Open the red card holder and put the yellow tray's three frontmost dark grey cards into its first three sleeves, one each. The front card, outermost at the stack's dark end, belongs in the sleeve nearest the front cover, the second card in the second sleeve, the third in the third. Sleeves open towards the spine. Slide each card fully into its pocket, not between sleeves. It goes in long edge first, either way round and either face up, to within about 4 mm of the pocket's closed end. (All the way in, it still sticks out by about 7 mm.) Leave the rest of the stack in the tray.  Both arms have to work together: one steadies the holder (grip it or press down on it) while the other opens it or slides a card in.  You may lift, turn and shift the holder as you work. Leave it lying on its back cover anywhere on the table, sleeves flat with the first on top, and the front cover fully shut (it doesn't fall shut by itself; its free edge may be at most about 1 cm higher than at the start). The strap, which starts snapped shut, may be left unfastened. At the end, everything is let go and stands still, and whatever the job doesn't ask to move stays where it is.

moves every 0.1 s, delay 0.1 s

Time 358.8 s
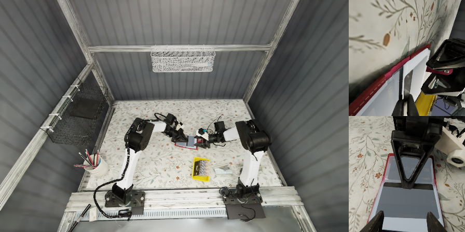C550 R527713376411545510511499599052 L516716377581555481555417497006

R506518497496503493500 L505496512506498501500
R506518497496503493500 L504495511506498501500
R506518497496503493500 L504495511506498501500
R506518497497503493500 L504496511506498501500
R506517497497503493500 L504495511506498501500
R506518497496503493500 L504495511506498501500
R506518497496503493500 L504496510505498501500
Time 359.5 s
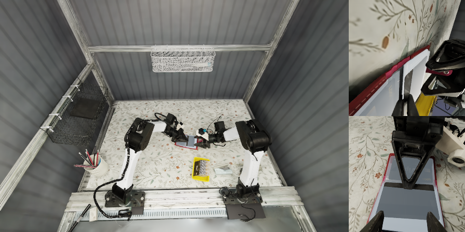C550 R527713376411545510511499599052 L516716378582555482555417496006

R506518497496503493500 L504496510505498501500
R506517497497503493500 L504496510505498501500
R506517497497503493500 L503496510505498501500
R506518497497503493500 L503496510505498501500
R506518497496503493500 L503496509505499501500
R506518497496503493500 L503495509505499501500
R506518497496503493500 L503495509505499501500
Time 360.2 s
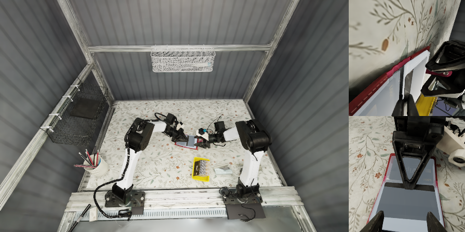C550 R527713376411545510511499599052 L517716378581555482556417496006

R505518497496503493500 L503496508504499501500
R505517497497503493500 L502496508504499501500
R505518497497503493500 L502496507504499501500
R505518496496503493500 L502496507504499501500
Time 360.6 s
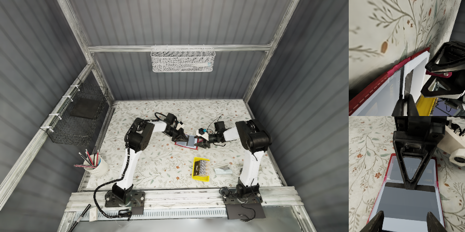C550 R527713376411545510511499599052 L517716379581556483556417495006

R506518496496503493500 L502496507504499501500
R506518496497503493500 L501497505503500501500
R505518496497502493500 L499497503503501501500
R505518496497502493500 L497498501503502501500
R506518496496503493500 L496499500503503501500
R505518496497503493500 L494498500502502501500
R505518497497503493500 L491498501
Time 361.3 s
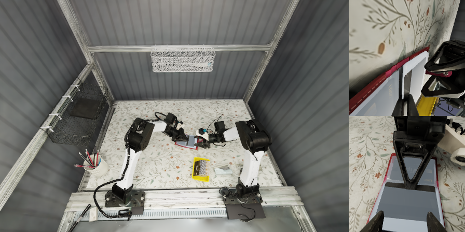C550 R527713376411545510511499599052 L517716378581556483555417491006

R505518496496502493500 L490498501501501502505
R506518496496503493500 L489498500500501503505
R505518496497502493500 L487498501500500503500
R505517497497502493500 L485498502499499504500
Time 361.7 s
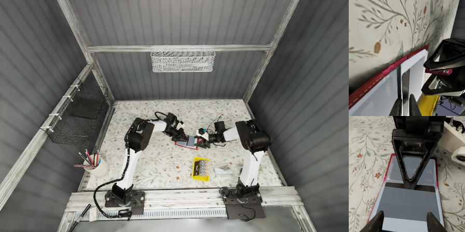C550 R527713376411545510511499599052 L516715378581556482555417489010

R505517497497502493500 L484498502499499504500
R505517497497502493500 L483498502499499505500
R505517497497502493500 L485498501499499504500
R505517497497502493500 L487499501499499504500
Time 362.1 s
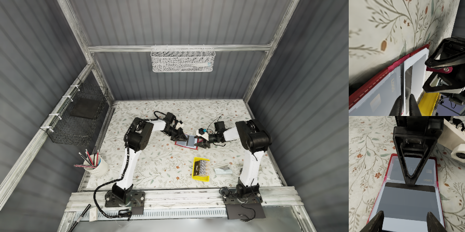C550 R527713376411545510511499599052 L515715379580557482555418489010

R505517497497502493500 L488499500499498504500
R505517497497502493500 L488499500499498504500
R505517497497502493500 L489499500499498504500
R505517497497502493500 L489499500499498504500
R505517497497502493500 L489499500499498504500
R505517497497502493500 L489499500499498504500
R505517497497502493500 L489499500499498504500
R505517497497503493500 L489499500499498504500
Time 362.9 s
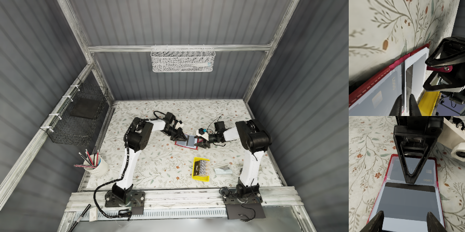C550 R527713376411545510511499599052 L514715379580557481556418489010

R505517497497502493500 L491500500499498504500
R505517497497502493500 L495500499500499503500
R505517497497502493500 L498501498
R505517497497502493500 L498501499
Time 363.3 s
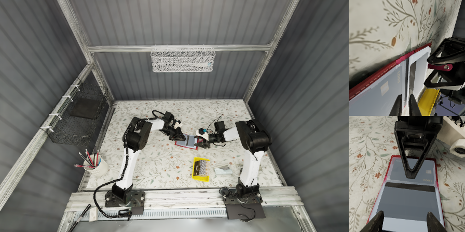C550 R527713376411545510511499599052 L512715379580558482557418491010

R505517497497502493500 L498501499
R505517497497502493500 L498501499
R505517497497502493500 L498501499
R505517497497502493500 L498501499
R505517497497502493500 L499501499
R505517497497502493500
R505517497497502493500
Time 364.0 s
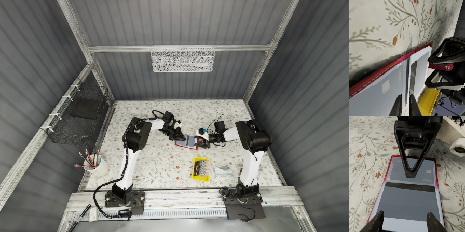C550 R527713376411545510511499599052 L512715379579559482558419491010

R505517497497502493500
R505517497497502493500
R505517497497502493500
R505517497497502493500
R504510497497502493500 L499498499500499503505
R502503496497502492500 L498495498501497506505
R502497496497502492500 L496494499501495509505
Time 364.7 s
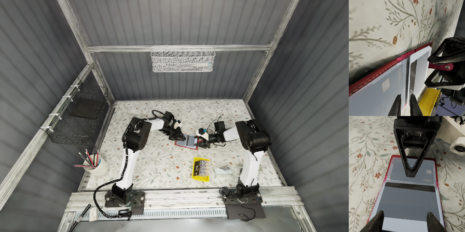C550 R527713376412547510512500599052 L510714379577562484561421491015

R502491496497502492500 L496493499501494510500
R509492496498502491511 L499493500501496509500
R515492496498501491511 L501493499500498507500
R518493497499500490517 L501494499500499506500
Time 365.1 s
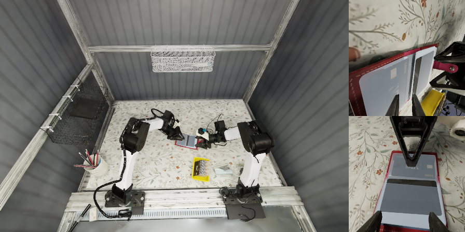C550 R529713374416554510513503599062 L508713379571569488569428492017

R519492499500499491511 L501493502501499505500
R515492501503498494506 L502492503501499505505
R511493502504498496500 L502492504502500506505
R505495502505498498500 L503493503501500504500
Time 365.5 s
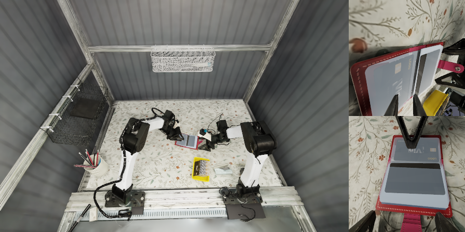C550 R536716372422562507514506599074 L507713379566574488574433493022

R501495504506498499500 L504493503
R501498505505499499500 L505493502
R501502504504499499500 L505493502
R497502505503499499500 L506493503
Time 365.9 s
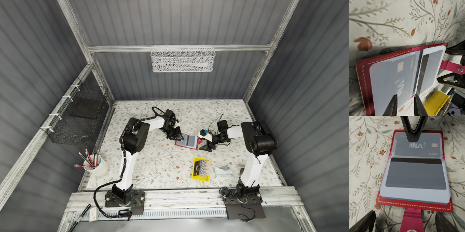C550 R536716372422562508513504599074 L507713379565575488575435493022

R492501505 L506493502
R493501504 L506493503
R492501504 L506493503
R489501503 L506493503
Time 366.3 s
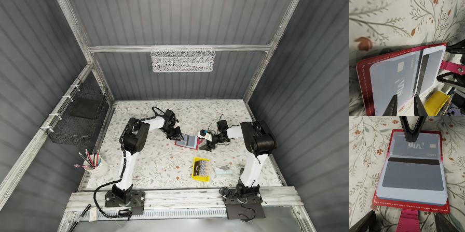C550 R535716373422562509513501599074 L507713379564576488575435493022

R488501503 L506493503
R488501502 L506493503
R487501502 L506494502
R485501502 L506495501
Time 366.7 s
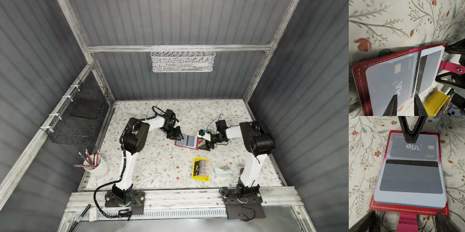C550 R534716374423563510513500599074 L507712379564576489575435492022

R487501501 L504497501
R490501500 L503498501
R493501499 L503498501
R493501499 L502498501
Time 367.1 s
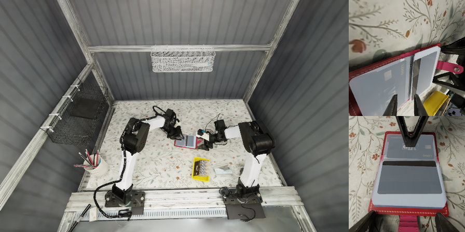C550 R532716375423563510514500599074 L508712379564576488575435492022

R493501499 L502498501
R493501499 L502498501
R493501499 L502498501
R493501499 L502498501
R493501499 L502498501
R493501499 L502498501
R493501499 L502498501
R493501499 L502498501
R493501499 L502498501
R493501499 L502499501
R493501499 L502499500
R493501499
R493501499
R493501499
R493501499 L505501501501500501500
R493501499 L509503501501500504500
R493501499 L511505502501500506500
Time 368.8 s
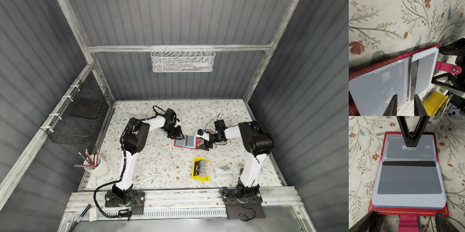C550 R532716375423563511514500599074 L510710380565575490575434490022

R493501499 L510509503501500509500
R493501499 L504517501499499510500
R494501499 L499524499497498510500
R493501499 L495530497495498510500
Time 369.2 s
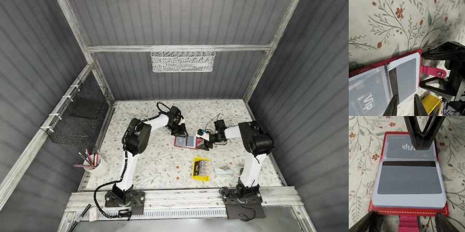C550 R532716375423563511514500599074 L515708381563577492576437487022

R493501499 L495529497495498509500
R494501499 L497525498496498508500
R493501499 L499521497497498506500
R493501499 L500520497497499506500
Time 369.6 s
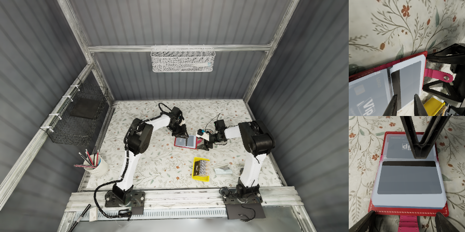C550 R532716375423563511514500599074 L516709381561579491578439488022

R493501499 L500520497497499505500
R493501499 L500520498497499505500
R494501499 L500520498497499505500
R494501499 L501520499497499505500
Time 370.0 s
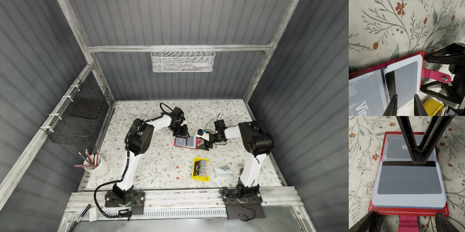C550 R532716375423563511514500599074 L517709380561579491578439488022

R493501499 L501520498497499505500
R493501499 L498521498497499506500
R494501499 L496521498497498506500
R494501499 L494521499497498506500
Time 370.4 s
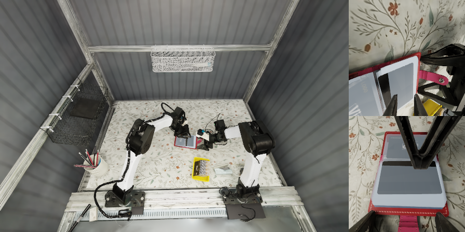C550 R532716375423563511514500599074 L519709380561579491578438488022

R494501499 L494521499497499506500
R493501499 L494521498497499505500
R494501499 L494521498497499505500
R493501499 L494521498497499505500
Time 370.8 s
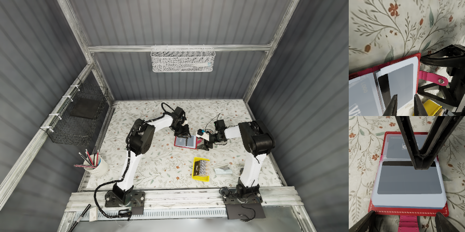C550 R532716375423563511514500599074 L519709381561579491578439489022

R493501499 L494521498497499505500
R494501499 L494521498497499505500
R494501499 L494521498497499505500
R494501499 L494521498497499505500
R493501499 L494519498498499505500
R493501499 L495513498499499504500
R494501499 L497506499
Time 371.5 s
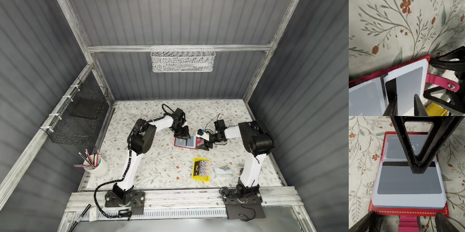C550 R532716375423563511514500599074 L518713380558581491580441490022

R494501499 L497504498
R494501499 L498504498
R494501499 L498504498
R494501499 L498504498
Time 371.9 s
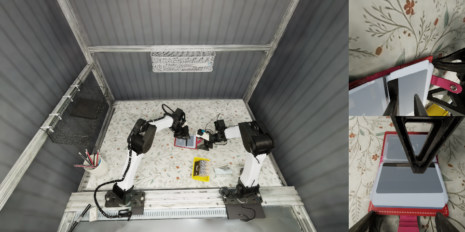C550 R532716375423563511514500599074 L518713381558581491581442490022

R494501499 L498504497
R494501499 L498504497
R494501499 L498503498
R494501499 L498504497
R494501499 L498503497
R494501499 L499503497
R494501499 L498504497
R494501499 L497499497
R494501499 L496495498499500503500
R494501499 L492495497499500503500
R494501499 L488494498
R494501499 L486494499501501502500
R494501499 L485494499
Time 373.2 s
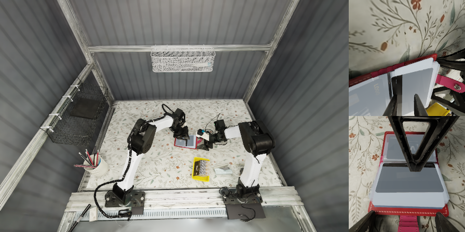C550 R532716375423563511514500599074 L516714379555583490582444491022

R494501499 L487494499
R494501499 L488493500
R494501499 L490493501
R494501499 L491495501
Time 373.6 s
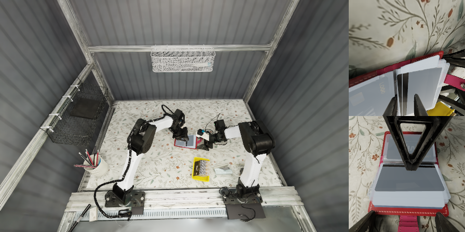C550 R532716375423563511514500599074 L515715379555583489582444490022

R494501499 L491497501
R494501499 L491499501
R494501499 L492502500
R494501499 L492501501
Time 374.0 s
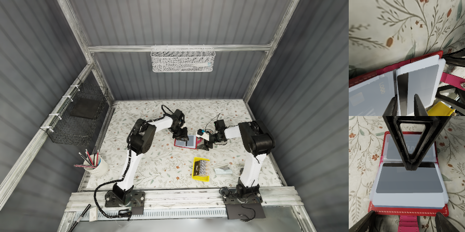C550 R532716375423563511514500599074 L515715379555583489582444490022

R494501499 L492501501
R494501499 L492501501
R494501499 L492501500
R494501499 L492501500
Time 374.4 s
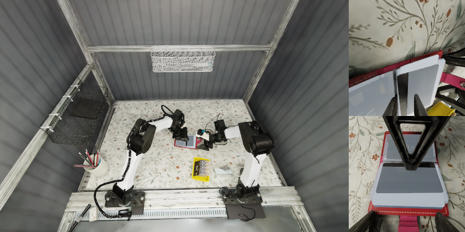C550 R532716375423563511514500599074 L515715379556582489582443489022

R494501499 L492501501
R494501499 L492501501
R494501499 L492501500
R494501499 L492501500
R494501499 L492501501
R494501499 L494501500
R494501499 L495501500
R494501499 L497501500
R494501499 L499501500
R494501499 L500500500
R494501499 L502500500
R494501499 L502500501
R494501499 L503500502
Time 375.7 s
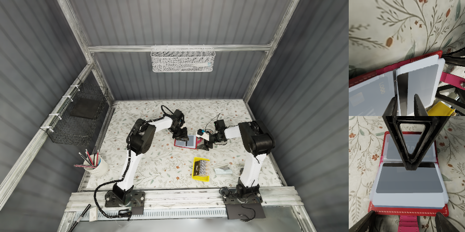C550 R532716375423563511514500599074 L515715379556582490582443490022

R494501499 L503500502
R494501499 L503500502
R494501499 L503500502
R494501499 L503500502
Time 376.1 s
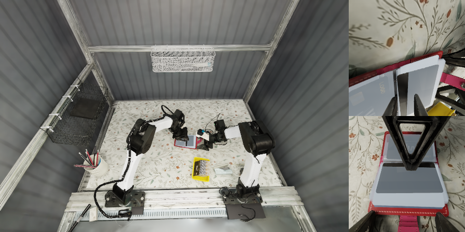C550 R532716375423563511514500599074 L515715379555583490582444490022

R494501499 L503500502
R494501499 L503500501
R494501499 L502500500
R494501499 L502500499
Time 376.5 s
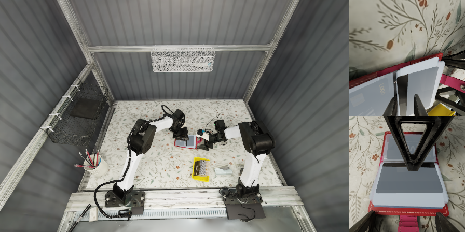C550 R532716375423563511514500599074 L516715379554583491583445490022

R494501499 L502500499
R494501499 L502500499
R494501499 L502500499
R494501499 L502500499
R494501499 L502500499
R494501499
R494501499
R494501499
R494501499
R494501499 L503499499
R494501499 L504499499500500500500
R494501499 L505499499
R494501499 L507498499
R494501499 L508498498500501500500
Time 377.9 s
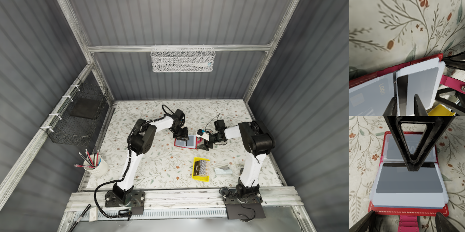C550 R532716375423563511514500599074 L516715379553584491584446491022

R494501499 L507498499
R494501499 L508497499
R494501499 L509497498500501499500
R494501499 L509497498
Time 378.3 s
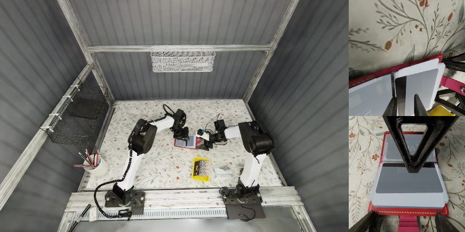C550 R532716375423563511514500599074 L516715379551585491585448492022

R494501499 L509497498
R494501499 L509497498
R494501499 L509497498501501497500
R494501499 L509497498501501497500
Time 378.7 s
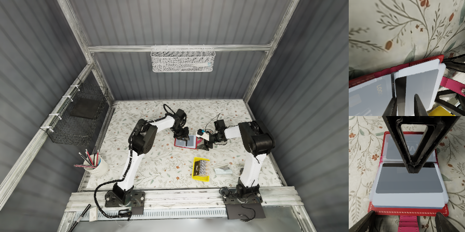C550 R532716375423563511514500599074 L516715379551586491585449492022

R494501499 L509497499501502497500
R494501499 L509497499501502497500
R494501499 L509497498501502497500
R494501499 L508497498501502497500
R494501499 L509497498501502497500
R494501499 L510496498501502497500
R493501499 L511496498501502497500
R494501499 L511495498501502497500
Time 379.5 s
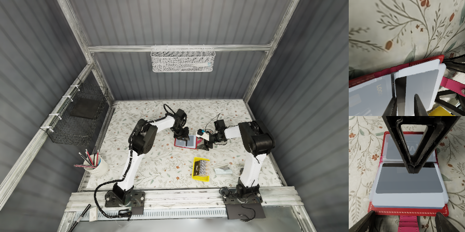C550 R532716375423563511514500599074 L516715379550586491586449492022

R494501499 L512494498501502496500
R494501499 L513494498501502496500
R494501499 L514493498501502496500
R494501499 L515493498501502496500
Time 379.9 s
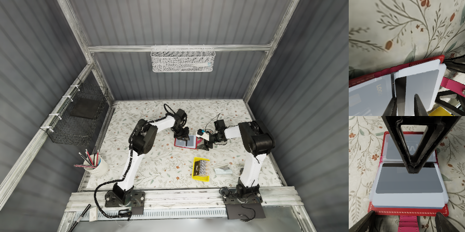C550 R532716375423563511514500599074 L516715379549587491586450492022

R494501499 L516492498501502495500
R494501499 L516492498501502495500
R494501499 L516492498501502494500
R494501499 L516492498501502494500
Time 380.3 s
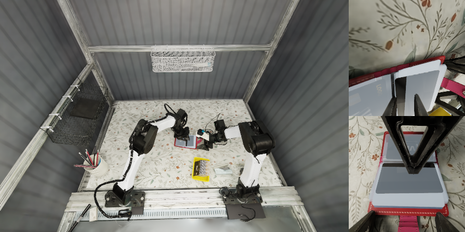C550 R532716375423563511514500599074 L516715379548587491587451492022

R494501499 L516492498501502494500
R494501499 L516492498501503494500
R494501499 L515492498501503494500
R494501499 L515492498501503494500
R494501499 L515492498501503494500
R494501499 L516492498501503493500
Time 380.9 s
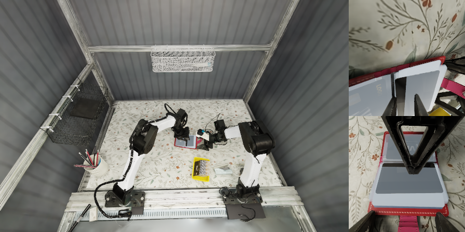C550 R532716375423563511514500599074 L517715379548587491587452493022

R493501499 L516492498501503493500
R494501499 L515491498502503493500
R494501499 L515490498502503494500
R494501499 L516490498502503493500
R494501499 L515489498502503493500
R494501499 L515488498501503493500
R494501499 L515489498501503493500
R494501499 L516488498502503493500
R494501499 L516489498502503493500
R494501499 L515489498502503493500
R493501499 L515489498501503493500
R494501499 L515489498501503493500
R494501499 L516488498502503493500
R494501499 L516488498502503493500
R494501499 L515489498501503493500
R494501499 L516488498501503493500
R494501499 L516487498502503493500
R494501499 L516486498502503493500
R494501499 L516485498502503493500
R494501499 L516484498502503493500
R494501499 L516483498502503493500
R494501499 L516483498502503493500
R494501499 L516482498501503493500
R494501499 L516482498501503493500
R493501499 L516483498501503493500
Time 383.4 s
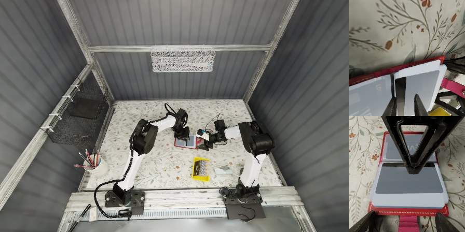C550 R532716375423563511514500599074 L517715379547588490587452493022

R494501499 L516485498502502493500
R494501499 L516485498502502493500
R493501499 L516486498502503493500
R494501499 L516486498502503493500
R494501499 L516486498502503493500
R493501499 L516485498502503493500
R493501499 L512488498502503493500
R494501499 L508491499502503494500
R494501499 L505494499502503495500
R493501499 L502496499502503495500
R502495499499500502500 L498499499502503496500
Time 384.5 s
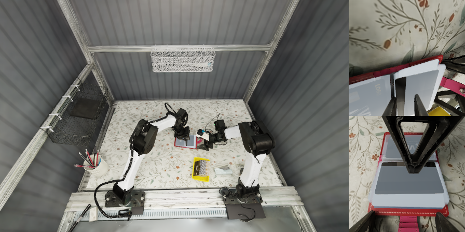C550 R532716375423563511514500599074 L517715379547588491588452493022

R510490499499500504500 L495501499502502497500
R516485498500499505495 L499497498502502498521
R519481497500499507495 L502494498501502500521
R517477497501498507492 L503495497502501504528
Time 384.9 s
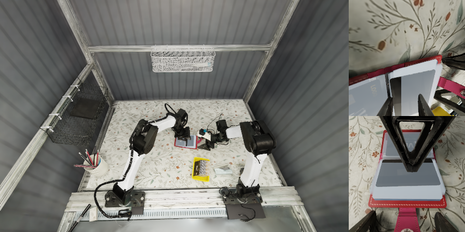C550 R537716375422562511516502599069 L519714379550586491585449490042

R514474496503497508492 L501497497501500507517
R511473497504496508492 L500499498501499510519
R509472499506496508492 L497502500500498513511
R503472502507496507494 L492503501500497512506
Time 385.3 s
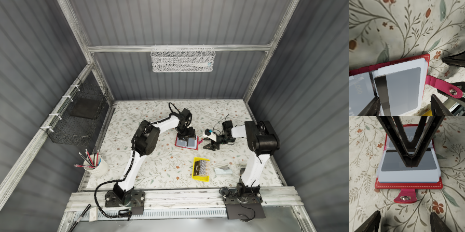C550 R544716372421561509517507598057 L524713378546588492587453487070

R502472504507496507493 L490503500500497512512
R501472505507496507495 L489503499500497513512
R502473505507497508500 L490503500500497513506
R500475505507497507500 L488506500500497515500
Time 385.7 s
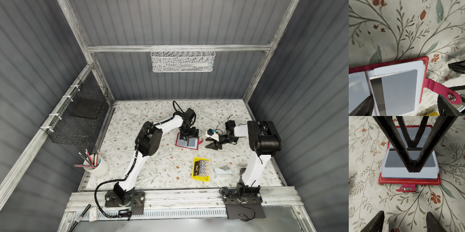C550 R547714372420560509515506599051 L526712378539592494591460486081

R496477504507497507500 L486507499500497517500
R494477505507497507500 L485507500500497518500
R493477506507498506500 L484507500500498518500
R494478507506498506500 L484507499500498518500
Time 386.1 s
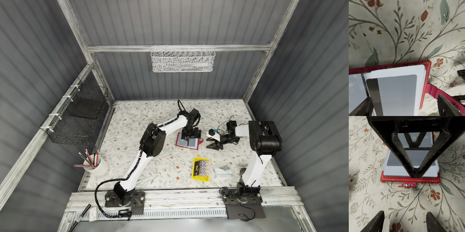C550 R547714371420559508515506599051 L527714378528596495595472485081

R494478507506498506500 L483507499500498519500
R494478507506498506500 L482506499500497515500
R494478507507498506500 L481504498499497511500
R494478507507498506500 L480503498498497508500
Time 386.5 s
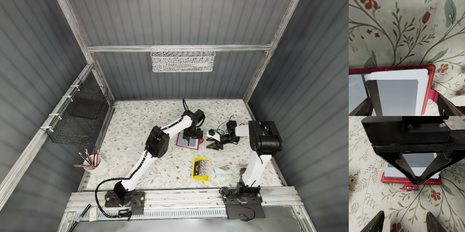C550 R547714371420559508514506599051 L528715378519598497597481485081

R494478507507498506500 L482503498498498507500
R494478507507499506500 L482503498498498507500
R494478507506499506500 L482503498498498507500
R494478507506499506500 L482503498498498507500
R494478507506498506500 L482503498498498507500
R494478507506499506500 L482503498498498507500
R494478507506499506500 L483503498498498506500
R494478508507499506500 L486502498498498505500
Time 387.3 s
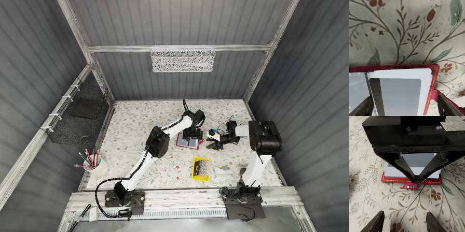C550 R547714371420559508514506599051 L527715378517599497597483485081

R494478508507499506500 L489502498498499504500
R494478507507499506500 L489502497498499504500
R494478507507498506500 L490502497498499504500
R494478507507498506500 L490502497498499504500
R494478507506499506500 L490502498498499504500
R494478507506499506500 L490502498498499503500
R494478507506499506500 L491502498498499503500
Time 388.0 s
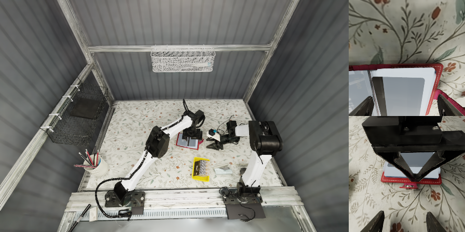C550 R547714371420559508514506599051 L525715377515599496598485485081

R494478507506499506500 L494501500
R494478507506499506500 L494501500
R494481507506499505500 L494501500
R496487505504499504500 L495501501
